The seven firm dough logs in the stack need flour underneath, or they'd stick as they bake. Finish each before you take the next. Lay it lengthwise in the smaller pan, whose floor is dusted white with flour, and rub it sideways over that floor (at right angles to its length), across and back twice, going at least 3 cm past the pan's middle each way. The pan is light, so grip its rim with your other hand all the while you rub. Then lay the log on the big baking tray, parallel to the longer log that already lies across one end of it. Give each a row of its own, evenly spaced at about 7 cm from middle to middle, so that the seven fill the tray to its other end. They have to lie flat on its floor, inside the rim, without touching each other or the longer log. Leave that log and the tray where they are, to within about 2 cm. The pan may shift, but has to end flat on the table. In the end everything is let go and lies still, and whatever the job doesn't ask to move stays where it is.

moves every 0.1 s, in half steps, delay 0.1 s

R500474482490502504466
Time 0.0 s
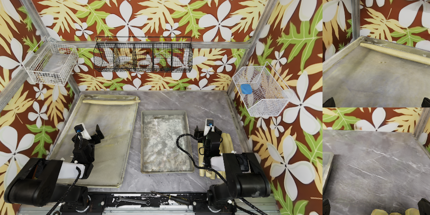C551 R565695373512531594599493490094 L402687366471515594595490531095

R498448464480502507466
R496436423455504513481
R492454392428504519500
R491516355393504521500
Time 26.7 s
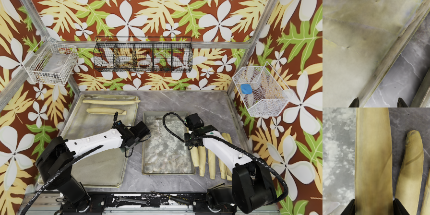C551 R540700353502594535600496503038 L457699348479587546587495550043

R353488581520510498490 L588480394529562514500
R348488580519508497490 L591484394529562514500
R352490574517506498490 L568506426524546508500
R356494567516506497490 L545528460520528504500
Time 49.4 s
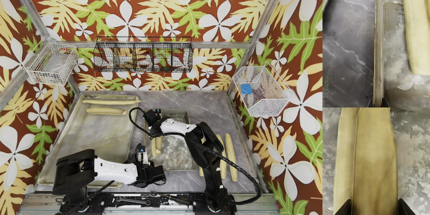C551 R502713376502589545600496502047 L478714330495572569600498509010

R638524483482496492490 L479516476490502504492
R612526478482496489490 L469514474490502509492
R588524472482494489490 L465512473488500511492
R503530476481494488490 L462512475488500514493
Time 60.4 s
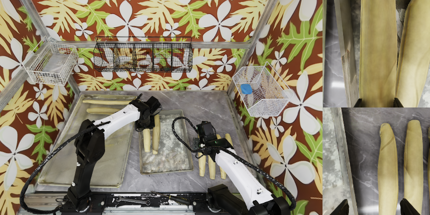C551 R552693343504588547599501490054 L476697375499597523599498515034

L334472561501404501490
L344484563503402503490
L352486563505402503490
L354490564505402503490
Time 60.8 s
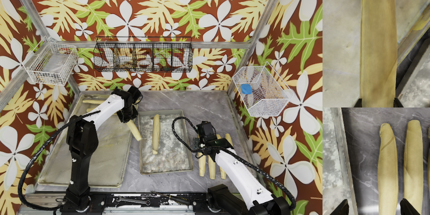C551 R552693343504588547599501490054 L450696385488598517581500558034

L350484560505402503490
L345476558505402503490
L347478551511402503490
L352482542517404504490
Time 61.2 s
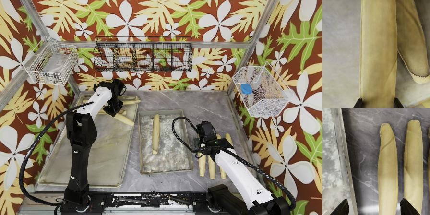C551 R552693343504588547599501490054 L426698398482598510544498590034

L394506517510428505490
L436524507504450504490
L473516500501472504490
L501500501503486503490
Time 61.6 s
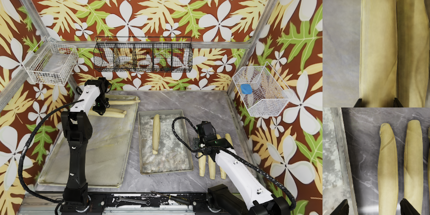C551 R552693343504588547599501490054 L407702402478597505510497599034

L503482503505492503490
L504474504508494503490
L504474504508494503490
L504472504508496503490
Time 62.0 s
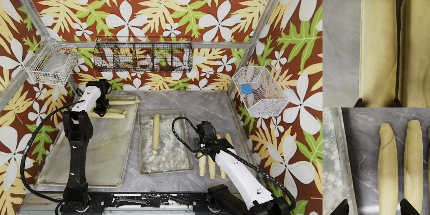C551 R552693343504588547599501490054 L407704402478598503507499600034

L501474504508496503490
L498474504505498503490
L496474504505498503490
L496476504
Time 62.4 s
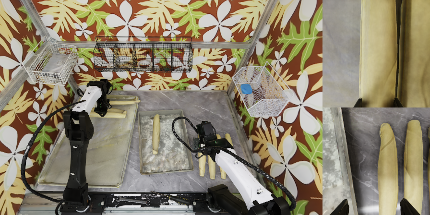C551 R552693343504588547599501490054 L408704403477597504505497600034

L497484497
L499488496
L499490496
L500490497
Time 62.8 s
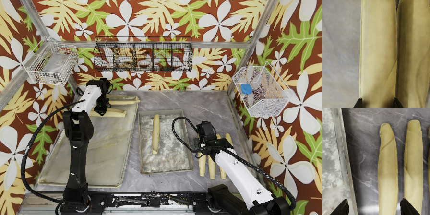C551 R552693343504588547599501490054 L408702403476597505505496600034

L500494500
hold
hold
hold
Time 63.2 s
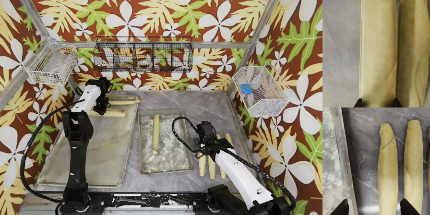C551 R552693343504588547599501490054 L408701402476597505505496600034

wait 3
L500504500
L500506500
L500506500
R500498500 L499532487494500500490
R499496501503500500500 L499560474489500499490
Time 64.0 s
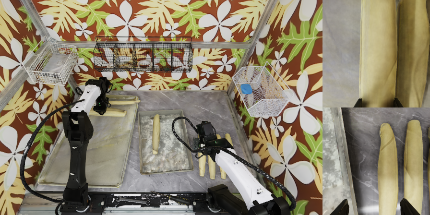C551 R552693343504588547599501490054 L408701403476597506505495600034

R499496501 L497584470484500501490
R500496500 L498584477486500499490
R500496500 L499568496
R499496501 L500566500
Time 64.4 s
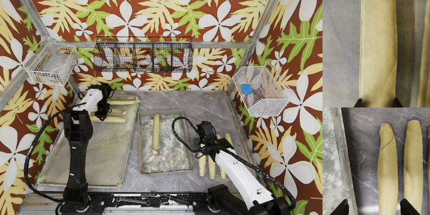C551 R552693343504588547599501490054 L407710398476597498505503600034

R499496501 L500556497499500499517
L500546494496500498517
L500538494496500498515
L499532493
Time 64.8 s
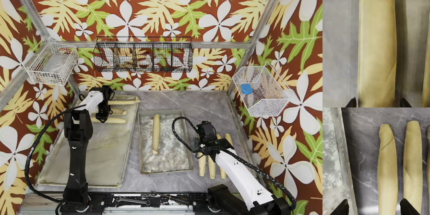C551 R552692343504588547599501490054 L407714399476597500505501600049

L510486502499500499500
L518442511503500497500
L536384498507506499500
L554352476507512502500
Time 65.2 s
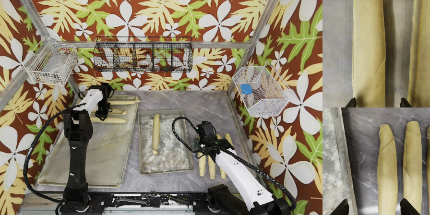C551 R552692343504588547599501490054 L408708402476597505505496600049

L582408402495534512493
L597458356489552521493
R471498521499500499512 L605502336490566528495
R443496541499498499512 L609514370506574527500
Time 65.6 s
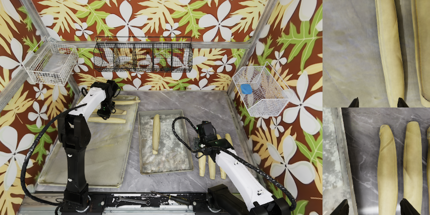C551 R552692343504588548599501489056 L421693385472596508524499597043

R400496568500496497507 L606518391517576525500
R373490590506498497500 L603512396523576522500
R359488597509498498500 L604506401526574520500
R359484600511502498500 L606504399527574518500
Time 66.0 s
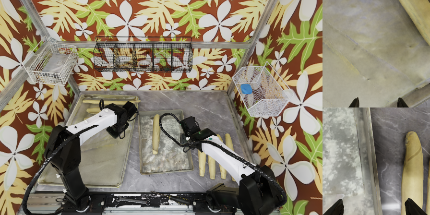C551 R536695352505590544600497495065 L440694361467591525562502578043

R360488599510502496500 L606506397529572517500
R362492595509502495500 L605508392527572516500
R366498588506500495500 L608508390530570513500
R373502577503498492500 L611508390529570511500
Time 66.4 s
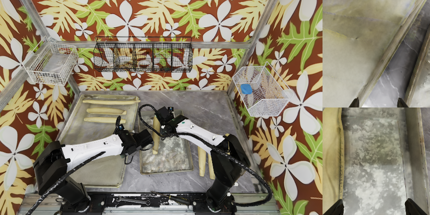C551 R511694368504588548600496498065 L459695340477584549590499544043

R401506557499500490500 L587532417526552508500
R426508540498500489500 L561552448521534505500
R467510514495500488500 L525550486514512504500
R493510501493500490500 L510538502508502503500
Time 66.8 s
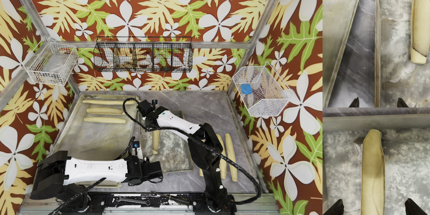C551 R493694379504586550600496499065 L473698325492577563599499513043

R506510492493500490500 L503520506
R503508495496500493500 L498516504
R500506497497500494500 L494518503
R499506499497500494500 L493518501501498504500
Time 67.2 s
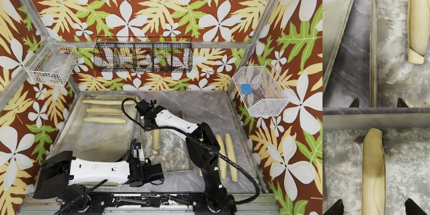C551 R493694379506587549600494499065 L475699326494575565599498512043

R499506499 L493518501500498506500
R499506499 L494512500
R500504497 L497506500
hold
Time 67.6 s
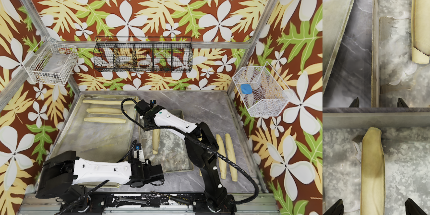C551 R493695379508587548600491499065 L474701326492575566599500513043

hold
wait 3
R502536493493500498500 L497530500500500506500
R506574486488498495500 L496560498500500508500
R505600485483498496500 L495576497498500507500
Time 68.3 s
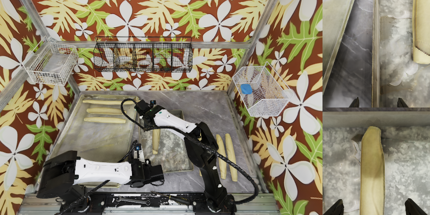C551 R493696379509588548600490499065 L474704326490575566599501513043

R505614482482496498500 L501572499
R501600489487496501500 L511548501500502494478
R497584494493498504500 L515534502500502492478
R497562500497498505500 L510524499497502494468
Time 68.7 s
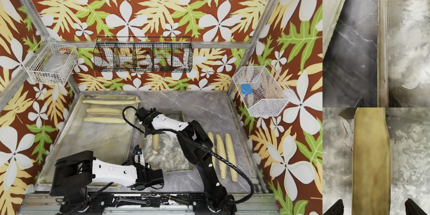C551 R494712376512590541599486501065 L472714326488574566599504514027

R497548500498498507500 L500522494496502501479
R499540499498498507500 L499522490493502504491
R501536499 L495522488491504505491
R503532497496498504460 L495528491491506508491
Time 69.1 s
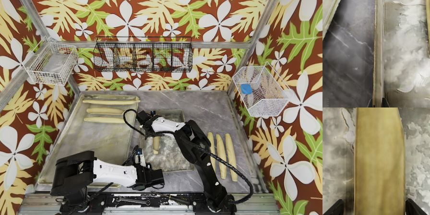C551 R494718376511590541599488501065 L474714327490573568599499515010

R504530496496500501460 L495534491491508508492
R499530493494498505460 L498530491491510508492
R498530491494498505460 L498528491491512508492
R489526485494492505460 L500526492490512507492
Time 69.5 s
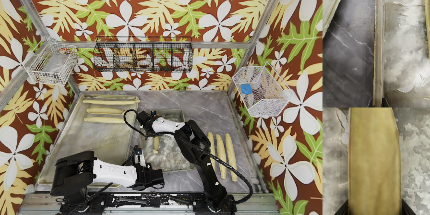C551 R495718377512590543599486500048 L474714327491572568599498515009

R484524479495486507460 L502522493490514507492
R459516475498486510490 L505520493491516508492
R432508472499486511490 L507518493490518507492
R484502464494490511490 L507518493491518508492
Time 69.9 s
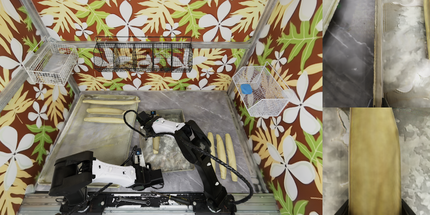C551 R494718377512589544599486502047 L474714327492572569599496515009

R536496457488492514490 L507518493490516509492
R600498464484496512490 L506518492490516509492
R639500472481494506490 L506518492490514509492
R646498489484496503490 L499518490491512511492
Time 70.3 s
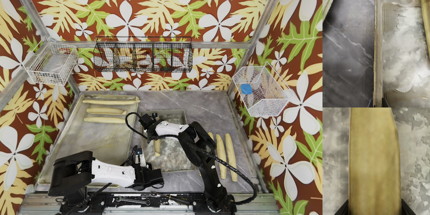C551 R498718373506590543599491505047 L476714327496572569599494512009

R646502495486496499490 L488518489489510515492
R611502495489496499490 L484518488489506515493
R577500493490496498490 L479518486489506515493
R488504495490496498490 L478516488489504515493
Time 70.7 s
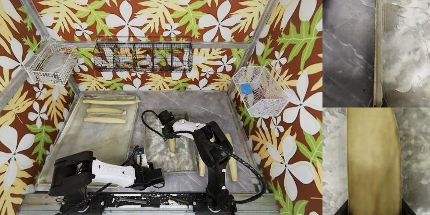C551 R517718373504593537600493506048 L478714328499572569599493509008

R418510498490498498490 L478516488491504516493
R373510496490500498490 L478516488492504515493
R345510489491500502490 L478514488492504515493
R346510475490498509490 L481516488492506515493
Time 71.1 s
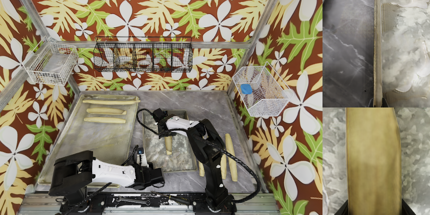C551 R509718376511593535599486505047 L478714328498572569599493510008

R356510468487500512490 L482516489492506515493
R398510468487502512490 L484516488492506515493
R431510471484504512490 L484516488492508515493
R521502470484502509490 L486514488492508515493
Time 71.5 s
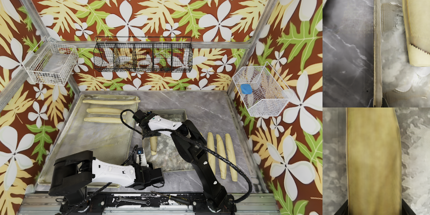C551 R489718375511593535599487505048 L477714328497572569599493511008

R591494469484498509490 L485516489492508515493
R636496472483496508490 L485516489492508515493
R664498479481496503490 L485514489492508515493
R657498496486498499490 L484514488491506514493
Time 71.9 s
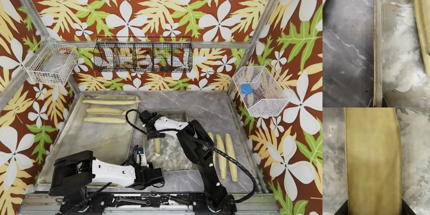C551 R498718372506595532599492506048 L477714328498572569599493511009

R639498499489498499490 L482514489492506512493
R602498497492496500490 L482514489492504512493
R577498493492494497490 L479514489492504512493
R490504495493494495490 L479514489492502512493
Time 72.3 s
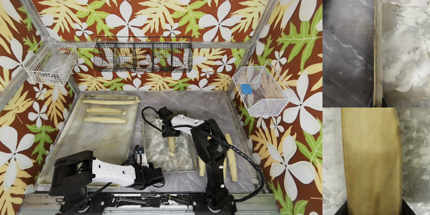C551 R517718373505596526600494505047 L478714328498572569599494509009

R421510499493496495490 L478514490492502512493
R376510496492500497490 L479514489492502512493
R345510489494500503490 L479514489492502512493
R343510478492500512490 L481514488492504512492
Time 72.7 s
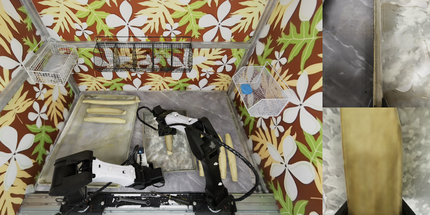C551 R509718375513596525599485506047 L478714328498572569599494510009

R353510471491502514490 L482514489492504512492
R390510470488504516490 L485514489494504511492
R422510473486504515490 L486514488492504510492
R470496470492504512490 L493504490493506507492
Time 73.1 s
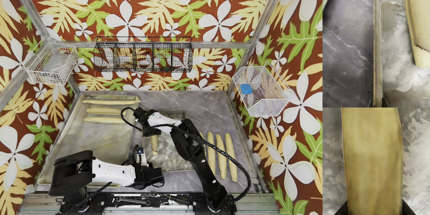C551 R490718374512596526599486507047 L477714328497572569599495510009

R502480469499500511490 L500494492494506503492
R506482468499496511522 L506488492494506503492
R503484470497496508522 L512480495494506500492
R495484483498496507519 L513478494494506500534
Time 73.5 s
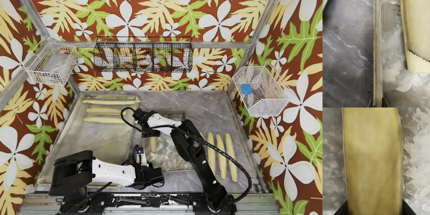C551 R489718372510596526599489505057 L477714328496572569599495511009

R495484488498496507500 L514478495496506498534
R492456497500496508500 L517462498499500493524
R486426502501498510500 L530450500502496482500
R490402501500498506500 L525430501504494480500
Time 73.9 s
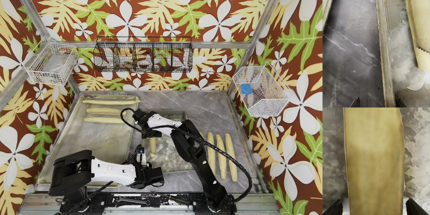C551 R489717371509596525599489505067 L474714327491575565600508505041

R496388498498498504500 L524410506508492479500
R506416489 L529414511513490472500
R512450481494498500500 L541420519519488464500
R512478481493498498500 L547432525522486462500
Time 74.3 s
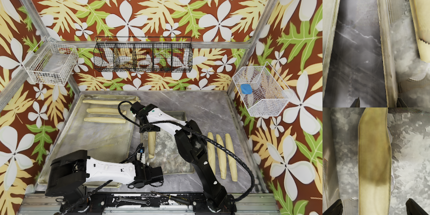C551 R487704373507596527600492505067 L470711324485579559598518501041

R509486486 L551436527525486459500
R505486490 L555436528525486456500
R502486493 L556438530525486456500
R500486497 L556442530525486456500
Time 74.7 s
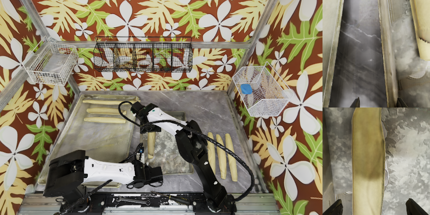C551 R488704371508597524599490505067 L470709323485580559598518501041

R499486499 L547454528523486463500
R500488500 L533472522518488473500
R500492503 L522486515512490481500
L515492511508494488500
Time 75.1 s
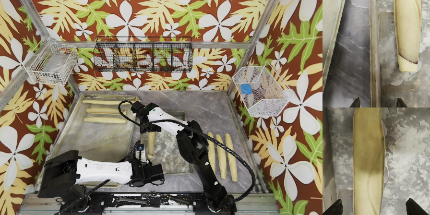C551 R488702370507597524599491506067 L475704326493576564600505506041

L511496506503498492500
L505498503
hold
hold
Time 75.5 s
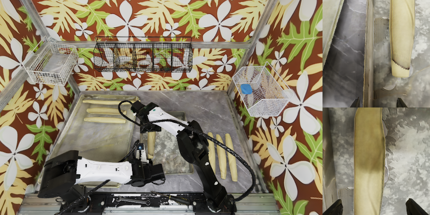C551 R488702370507597524599492506067 L477703327495575566600499508041

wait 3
L497504497
L497504497
L497504497
L497504497
L497504497
R522478488503502500500 L499500499
R542452478504502502500 L499498499500500500500
R587452456508506503486
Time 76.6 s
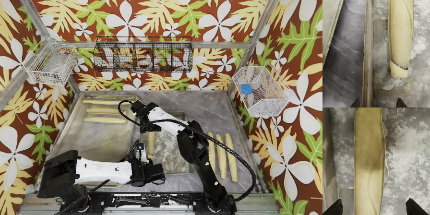C551 R489701370507597524599492507067 L477703327496575566600499508041

R620456445514508506486
R645478443517510507492 L509468516499500496500
R641490451521510508500 L518440532499500490500
R634496458522510507500 L529448574490500495521
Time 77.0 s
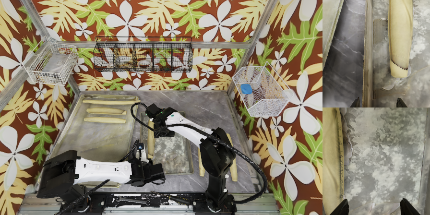C551 R509694358506596527600494502054 L477701328496575566600498507041

R630498459524508506500 L531476609483502502521
R631498460524508506500 L530498629477504507511
R633498456524508503500 L534514628472510511500
R633500456521506503500 L540508620471514507500
